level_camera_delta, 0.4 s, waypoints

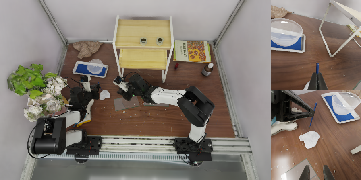R -109 848 433, -76 56 32, 40 2 92, 23. L -244 854 472, 39 35 85, 91 -31 -29, 2. Camera 949, -2 89 46, 100 2 0

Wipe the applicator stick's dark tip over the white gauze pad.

R498497501502499502499 L513520492498498499498
